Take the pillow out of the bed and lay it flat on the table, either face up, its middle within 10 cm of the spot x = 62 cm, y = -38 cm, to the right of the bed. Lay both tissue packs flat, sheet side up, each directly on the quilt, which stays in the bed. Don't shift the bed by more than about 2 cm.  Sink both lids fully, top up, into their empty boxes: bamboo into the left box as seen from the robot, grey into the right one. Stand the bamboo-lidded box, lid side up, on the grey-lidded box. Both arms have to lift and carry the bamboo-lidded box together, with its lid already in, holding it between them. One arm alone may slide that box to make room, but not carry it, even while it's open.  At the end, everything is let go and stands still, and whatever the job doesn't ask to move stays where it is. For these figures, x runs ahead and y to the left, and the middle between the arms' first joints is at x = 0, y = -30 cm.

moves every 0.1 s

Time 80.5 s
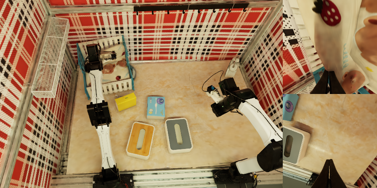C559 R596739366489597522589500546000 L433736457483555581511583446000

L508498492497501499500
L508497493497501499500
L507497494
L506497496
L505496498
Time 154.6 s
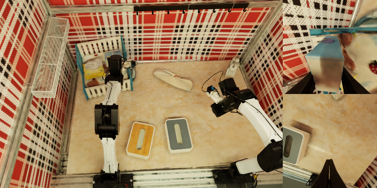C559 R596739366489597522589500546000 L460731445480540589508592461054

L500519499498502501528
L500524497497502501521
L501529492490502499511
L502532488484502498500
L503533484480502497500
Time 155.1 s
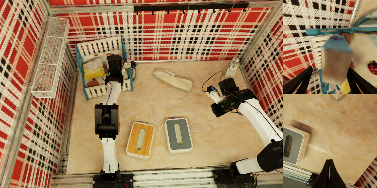C559 R596739366489597522589500546000 L460733444480542588508591458078

L504532483478502496500
L506532482477502495500
L506535481475502495500
L507541479473503494500
L507548476471503494500
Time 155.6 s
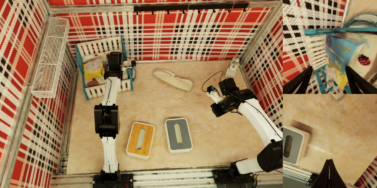C559 R596739366489597522589500546000 L461733441483557580512582445078

L508531467475502495500
L508511460480502497500
L507505465486502497500
L506497473491502498500
L505497481494502498500
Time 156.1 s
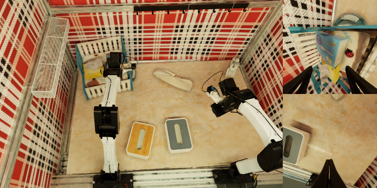C559 R596739366489597522589500546000 L462735435483567572514574434078

L505505484494502498500
L505510486493502498500
L505510486493503498500
L505508488494502499500
L504505491496502499500
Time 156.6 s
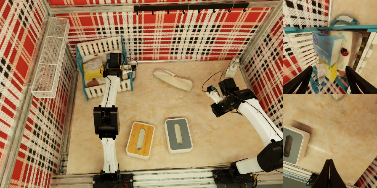C559 R596739366489597522589500546000 L462737432485571569515570430078

L502501496
L502499498
hold
hold
hold
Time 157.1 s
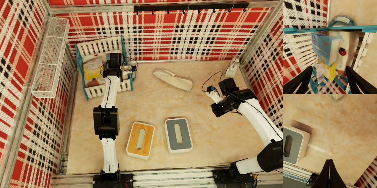C559 R596739366489597522589500546000 L463737431486572568515569429078

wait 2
R473504495502493501514 L502487494
R446509491504486502509 L504475487
R425512485506481503513 L512476476497503499500
R419512485508480504505 L518482469494505498500
R421511486509483504512 L526499460488509496500
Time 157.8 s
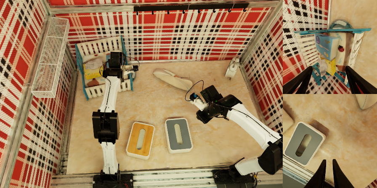C559 R573743359480596521575501566017 L467728424489573568513569428078

R422512486509484505508 L531517454483512495500
R422514483508485505512 L535530448479513494495
R423516480507485505508 L537534445478514494495
R423515476507485505511 L537532441478514493493
R423514473507485506507 L537529439478514493495
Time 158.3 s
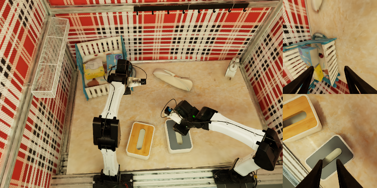C559 R543749346469593520555500584035 L480737404505587549504549413071

R423511471507485508511 L535527437478513492494
R421506470507485509508 L535527436478513492500
R421503466506485511511 L533528434477513492495
R421504462506485511508 L532528433477512493500
R424506457505485511511 L531528431476512493495
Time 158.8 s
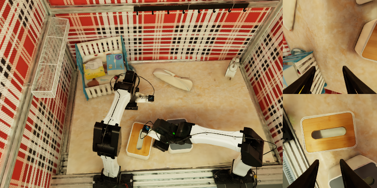C559 R516755328458590513532501595052 L493746380518595524492526404063

R426507454504484511508 L530528429476511493500
R447503471503490509500 L528526430476510493500
R467498487503495507500 L526524431476509493500
R483495500502500505500 L517515452483506495500
R487495504502501504500 L509508472489503496500
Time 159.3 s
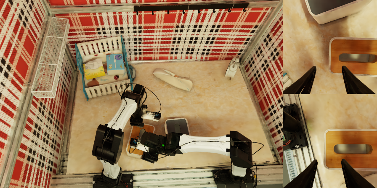C559 R503757318452587509521501598058 L503755358526596499480505402061

R488496504502501504500 L503502488493500498500
R488496503502501503500 L501501492495499499500
R490498503502501503500 L500501493495499499500
R494500502 L500501493495500499500
R499502502 L500502494495500500500
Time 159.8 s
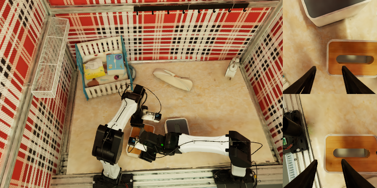C559 R500755319449585511521500598058 L504755356528596497480502402061

R501503501 L499502496496500500500
R501503500 L499502498
R502503500
R502503500 L501502501
R502502499 L501502502
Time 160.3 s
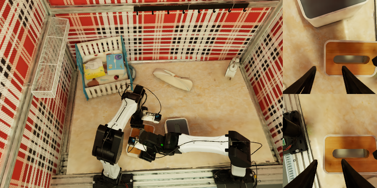C559 R500756319449585512522500598058 L504755355528596494480500402061

R502502499 L500501503
R502502499 L500501503
R502502499
R502502499
R502502499
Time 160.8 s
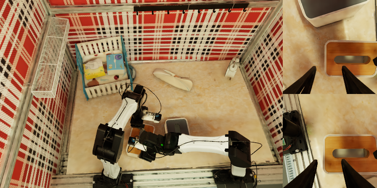C559 R500756319449585512522500598058 L504755355528596494480499402061

hold
hold
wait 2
R496510499 L501510498
R492520498 L501520496
R489524499 L502527495
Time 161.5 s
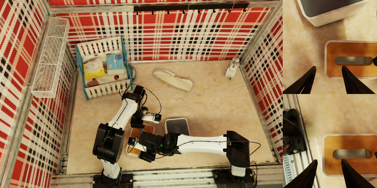C559 R499759319450586511522500598058 L504758355528596494480500402061

R487525500 L503528495
R484521500 L507527499
R484521500 L509528499
R488518499 L508523498
R493515498 L505517498
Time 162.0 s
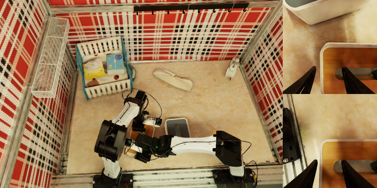C559 R494766320447584513523499597058 L506767354528596493479499402061

R498512497498499497500 L503509499
R499511496498499497500 L502505498
R500511496498499497494 L501504497500499500494
R500511497499499497494 L501504496500499500494
R499511496498499497488 L501504496500499500488
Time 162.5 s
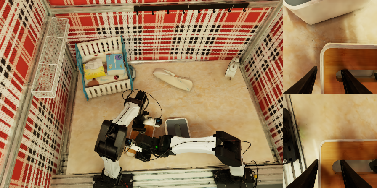C559 R494766321448584515524498597051 L506768354528596493480499402053

R499511494498498497488 L501504497500499500488
R499510494497498497488 L502504498501500500488
R500510495498498498488 L502504500502500500488
R500510495498498498488 L502504501502499500488
R500510496498498498494 L502504501501499500494
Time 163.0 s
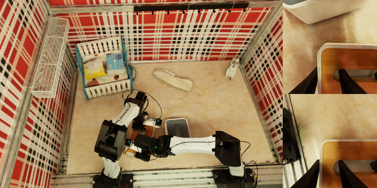C559 R494766321448584514524498597044 L505768353528596492480498402044

R500510496498498498494 L502504501501500500494
R501504496498498498494 L502498501501500500494
R500498496498498498504 L502492501501500500504
R503480496498498498500 L504473501
R505462496498497499500 L506455502501499500500
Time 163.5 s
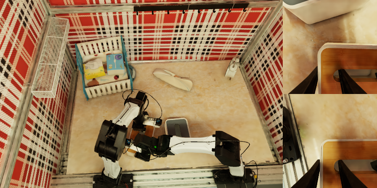C559 R495765320451586513523499597040 L506766354527596493480499402041

R514448498499496500500 L514440504502498500500
R521435500500495502504 L518434501501496499504
R532434502501493504500 L522446496498494500500
R500500500500500500504 L500500500500500500504
R500500500500500500504 L500500500500500500504
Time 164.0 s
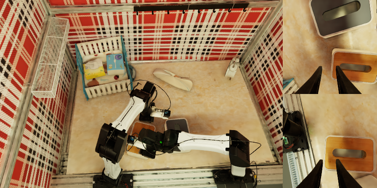C559 R499755320452587509520500598030 L514751358530595499481505402031

R499513499 L495504499
R503496498500500499504 L500490504501500500504
R500483500501500503500 L498490504
R499483500502500504504 L497493502501500500504
R499483500502500504500 L497494501500500500504
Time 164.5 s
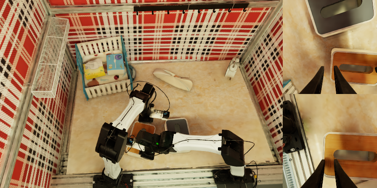C559 R500761319456589508520501598021 L514752358530595499481505402021

R499483500502500504500 L497494501
R499483500501500504500 L498494500
R499484500501500503500 L498495499
R499488500 L497498498
R500494500 L497499498
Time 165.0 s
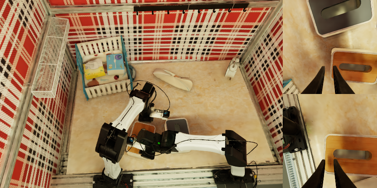C559 R500757319453588509520501598020 L514751358530595499481505402019

L498499500
hold
hold
R498499500
R498499500
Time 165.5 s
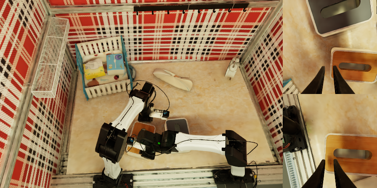C559 R500757319454588509520501598020 L514751358530595499481505402019

R498499500
hold
hold
hold
R499499501501501501514 L494503499500501501514
R498499500501502502511 L488506497500502501512
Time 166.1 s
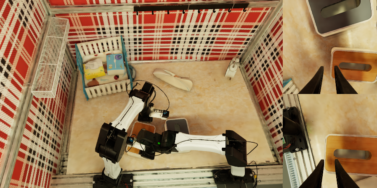C559 R499756319453588509520501598029 L513751359530595499481505402028

R497498500501503502518 L482510495499503502518
R497497501502504503512 L479513492498504502512
R497496502502505503520 L479513491498505502520
R497496502502505504513 L480512490499506502514
R499497502502504503507 L487508492500505502507
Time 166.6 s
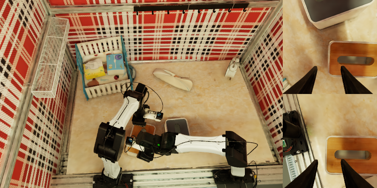C559 R498755318452587512524500597056 L506755358528596496477502403055

R500498502501503502500 L493504493500504501500
R502500502 L497502495
R503502502 L497502495
R502502502 L497502495
R502502502 L497502495
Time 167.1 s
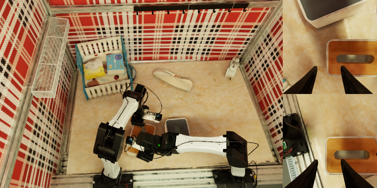C559 R498755319451586513526500597056 L505755357528596495475502403055

R502502501 L498502496
R501501501 L498501498
hold
hold
hold
R500512501500500499500 L500510498
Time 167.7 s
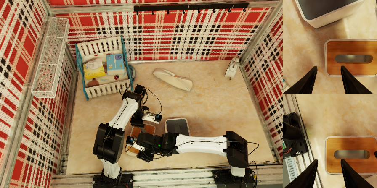C559 R498755319451586513526500597056 L505756356528596495474502403055

R499523502499499497500 L500519495499499502500
R498526502499499497500 L501521496
R496526503499499497500 L504517500
R494531503499499496500 L506516503
R493536502499499495500 L508518502
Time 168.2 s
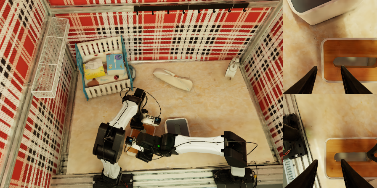C559 R496758319450585514526500597056 L504762355527596495475502403055

R492538502499499495500 L509522500
R490536503499499496500 L510525499
R491529504 L509523499
R493522503 L507519500
R494515503 L504513501
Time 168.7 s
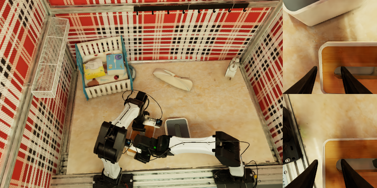C559 R495765320452586513526500597056 L506766355528596496475503403055

R496513502 L503510500
R497513502499499498494 L502510499497500501494
R497513501499499498494 L502510498497500501494
R497514501499499498488 L502510498497500501488
R498512500499499498488 L501509498498500502488
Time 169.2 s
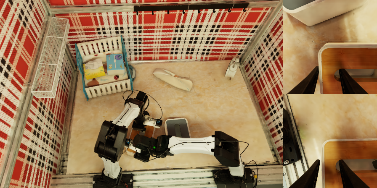C559 R494765321451586514527499596044 L506767354527596495475502403044

R499511499499499498488 L501506499498500501488
R499511498499499498488 L502506500499500501488
R499511498499499498494 L502506500499500501494
R499511499499499499494 L502506500499500501494
R500511499499499499494 L501506500499500501494
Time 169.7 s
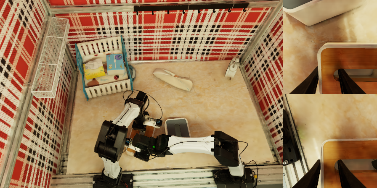C559 R494765321452587514527499596040 L506767354527596494475501403042

R499511499499499499504 L502506500499500501504
R499511499 L502506500
R499511498 L502506500
R499511498 L501506500
R499511498 L502506500
R499511499 L502506500
R499511499 L501506500
R499511499 L501506500
R499511498 L502506500
R499511498 L502506500
R499511498 L501506500
R499511499 L502506500
R500505500 L500502500
R500499501 L499499500
R500496500 L499495500
R499492499 L499491501
R499486499 L500485501
R499479499 L500479501
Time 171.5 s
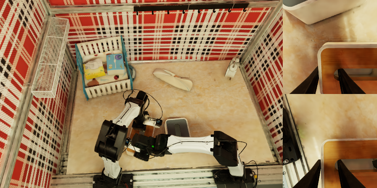C559 R494765321454588513526499597039 L505767354525597494476500403041

R499474499 L501474500
R499470500 L502470500
R499474500 L502475499501501498504
R499478500500500503500 L503479499
R500482500500500503504 L503482498501501497504
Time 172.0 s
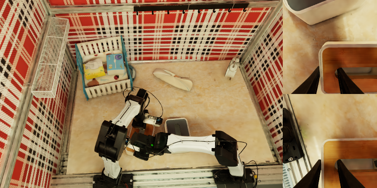C559 R494762320456589513525499597038 L505763355524597493476499403038

R500482500501500503500 L503482499502501497500
R500482500501500503500 L503483499502501497500
R499482500501500503500 L503483499502501497500
R500483501501500503500 L503483499502501497500
R500485501501500503500 L503485499501501497500
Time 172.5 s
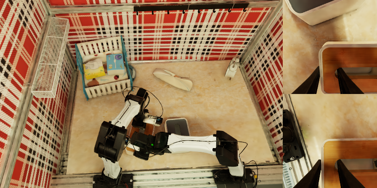C559 R494760320455588513525499597038 L505761355524597494476500403038

R500489501 L503489499
R499494500 L503495499
R499498500 L503499499
L503500499
L503500499
L503500499
L503500499
L503500499
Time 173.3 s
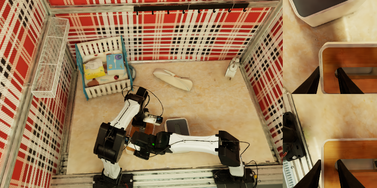C559 R494758320454588513525499597038 L505759355525597494476500403038

L502500499
hold
hold
hold
R501488501 L503490500
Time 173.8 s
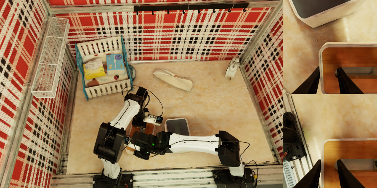C559 R494758320454588513525499597038 L506759355526596494475500403038

R504477501 L506479500500499500500
R512468501500498501500 L511470501500497500500
R519464502500496501500 L516465503501496500500
R526467502499494500500 L521468504501494500500
R529471502499493500500 L523472504500493501500
